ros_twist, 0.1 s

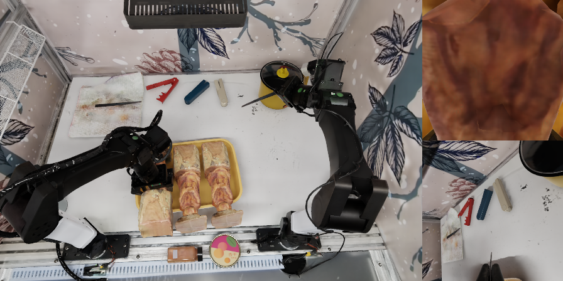R 402 -283 264, 70 43 -58, -19 -67 -72, 1. L 154 109 86, -21 -16 -97, 12 -98 13, 77. Camera -129 -45 883, 50 -3 -86, -4 -100 1

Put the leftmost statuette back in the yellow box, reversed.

right_twist: {linear: {x: 0.000, y: 0.000, z: 0.000}, angular: {x: 0.00, y: 0.00, z: 0.00}}
right_gripper: {position: 0.000}
left_twist: {linear: {x: 0.001, y: 0.001, z: 0.006}, angular: {x: -0.04, y: -0.02, z: 0.00}}
left_gripper: {position: 0.036}
